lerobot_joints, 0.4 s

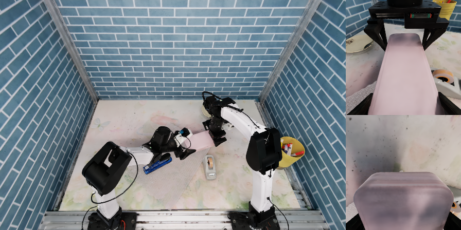R joints 21 118 104 -76 1 91, 366 -160 107, 0 0 -100, -94 -34 0, 93. L joints -36 103 48 30 31 13, 323 -41 115, 32 -87 -37, -94 -35 1, 85. Camera -131 50 887, 64 0 -77, 0 -100 0
{"right_j1.pos": 21.4, "right_j2.pos": 117.7, "right_j3.pos": 104.1, "right_j4.pos": -76.2, "right_j5.pos": 0.5, "right_j6.pos": 91.3, "right_grip.pos": 100, "left_j1.pos": -36.2, "left_j2.pos": 102.8, "left_j3.pos": 48.0, "left_j4.pos": 30.0, "left_j5.pos": 30.8, "left_j6.pos": 13.2, "left_grip.pos": 91}

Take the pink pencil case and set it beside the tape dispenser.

{"right_j1.pos": 21.4, "right_j2.pos": 117.4, "right_j3.pos": 103.9, "right_j4.pos": -76.2, "right_j5.pos": 0.5, "right_j6.pos": 91.4, "right_grip.pos": 91, "left_j1.pos": -36.2, "left_j2.pos": 102.8, "left_j3.pos": 48.0, "left_j4.pos": 30.0, "left_j5.pos": 30.8, "left_j6.pos": 13.2, "left_grip.pos": 80}
